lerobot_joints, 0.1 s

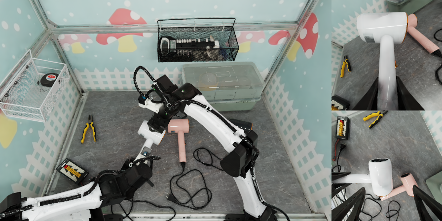R joints 45 125 136 -73 -9 -20, 351 71 232, 21 42 -88, 91 -42 2, 92. L joints -62 55 26 -19 -43 -12, 216 142 132, 82 -11 -57, -35 -87 -34, 32. Camera -121 32 893, 62 0 -78, 0 -100 0
{"right_j1.pos": 44.9, "right_j2.pos": 125.5, "right_j3.pos": 135.7, "right_j4.pos": -73.3, "right_j5.pos": -8.7, "right_j6.pos": -20.3, "right_grip.pos": 99, "left_j1.pos": -62.2, "left_j2.pos": 55.1, "left_j3.pos": 26.4, "left_j4.pos": -19.2, "left_j5.pos": -42.6, "left_j6.pos": -11.6, "left_grip.pos": 34}

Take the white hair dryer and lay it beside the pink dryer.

{"right_j1.pos": 46.0, "right_j2.pos": 127.9, "right_j3.pos": 138.7, "right_j4.pos": -75.2, "right_j5.pos": -10.5, "right_j6.pos": -21.1, "right_grip.pos": 100, "left_j1.pos": -62.2, "left_j2.pos": 55.1, "left_j3.pos": 26.4, "left_j4.pos": -19.2, "left_j5.pos": -42.6, "left_j6.pos": -11.6, "left_grip.pos": 1}
